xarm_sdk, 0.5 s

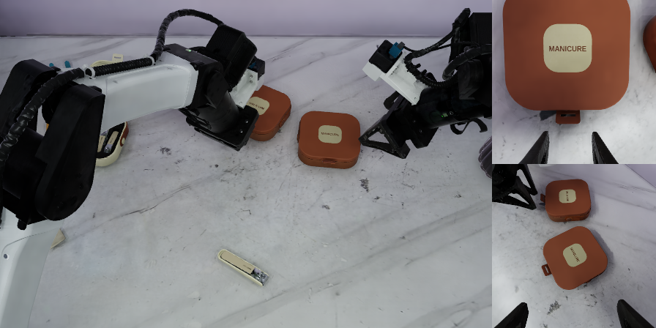R 416 -203 113, 35 58 -73, 83 -55 -4, 85. L 454 29 34, 34 -19 -92, -50 -87 0, 40. Camera -119 -3 724, 59 1 -80, 1 -100 -1
right.set_servo_cartesian([416.2, -203.3, 113.1, -177.2, -43.0, 54.6])
right.set_gripper_position(764)
left.set_servo_cartesian([453.8, 29.5, 34.4, -180.0, -22.8, -30.1])
left.set_gripper_position(358)

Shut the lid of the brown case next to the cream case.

right.set_servo_cartesian([416.2, -203.3, 113.3, -177.2, -43.1, 54.7])
right.set_gripper_position(755)
left.set_servo_cartesian([461.0, 23.1, 53.5, -179.8, -26.9, -30.1])
left.set_gripper_position(356)
